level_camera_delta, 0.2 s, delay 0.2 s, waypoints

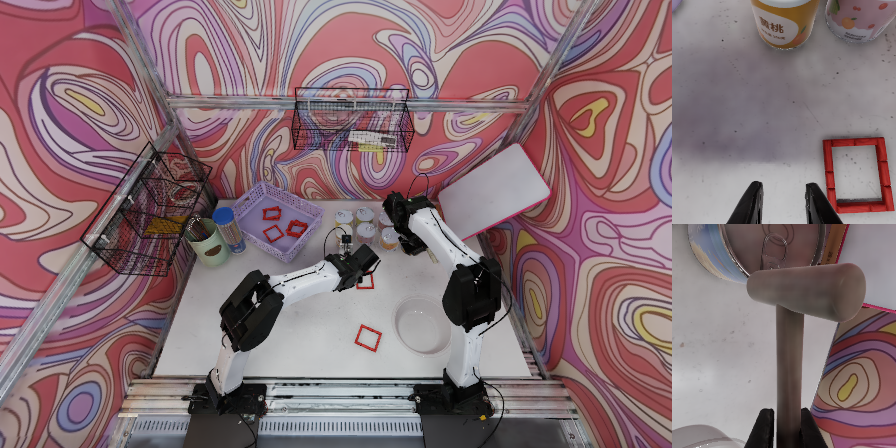R 290 723 495, 56 81 19, 77 -59 23, 12. L 34 814 463, -1 81 59, 100 1 0, 27. Camera 896, 0 78 63, 100 -1 0

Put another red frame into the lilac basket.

R510488516503499498488 L555515485499496503501
